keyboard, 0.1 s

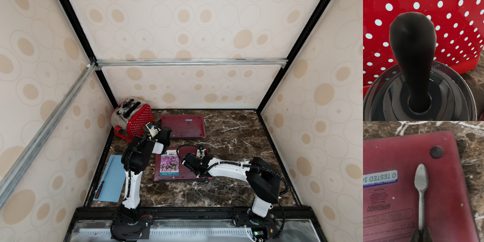R 109 857 373, 10 82 56, 99 -4 -12, 5. L -216 845 591, -66 29 69, 72 -2 70, 63. Camera 907, 0 77 63, 100 0 0

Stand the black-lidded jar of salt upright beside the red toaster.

R> x5 L> x13
